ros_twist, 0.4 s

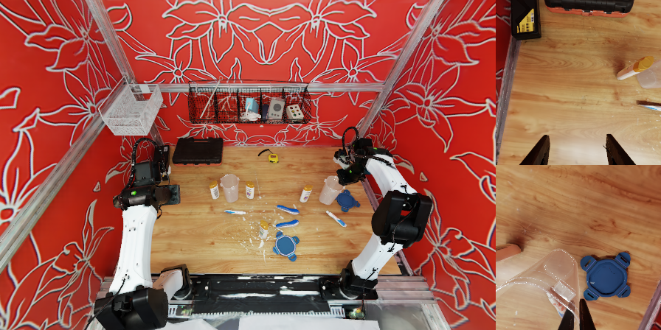R 390 -353 144, 25 6 -97, 28 -96 1, 6. L 272 351 229, 55 6 -83, 9 -100 -1, 51. Camera -128 62 873, 65 0 -76, 0 -100 0

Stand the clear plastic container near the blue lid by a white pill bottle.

right_twist: {linear: {x: 0.038, y: 0.043, z: 0.241}, angular: {x: -0.05, y: -0.31, z: 0.11}}
right_gripper: {position: 0.001}
left_twist: {linear: {x: 0.000, y: 0.000, z: 0.000}, angular: {x: 0.00, y: 0.00, z: 0.00}}
left_gripper: {position: 0.052}
